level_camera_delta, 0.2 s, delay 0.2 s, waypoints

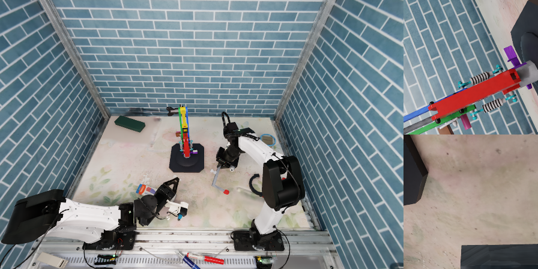R 96 751 448, -36 93 0, 88 34 -33, 11. L -104 711 344, 50 20 84, -40 91 3, 35. Camera 861, 1 76 65, 100 -1 0

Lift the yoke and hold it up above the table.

R497490512499507505489 L557495497499501500501
